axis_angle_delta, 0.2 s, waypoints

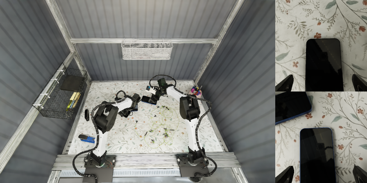R 503 -75 51, 24 55 -80, 94 -35 4, 94. L 382 188 45, 33 50 -80, 82 -57 -1, 93. Camera -117 54 894, 63 0 -77, -1 -100 -1

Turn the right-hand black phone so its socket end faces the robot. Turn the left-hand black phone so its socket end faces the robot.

right position: -0.9 0.8 -0.7; rotation: 0.09 0.75 0.66 4.2
left position: 0.2 -0.1 0.7; rotation: -0.51 -0.86 -0.09 1.2; gripper: 9.4
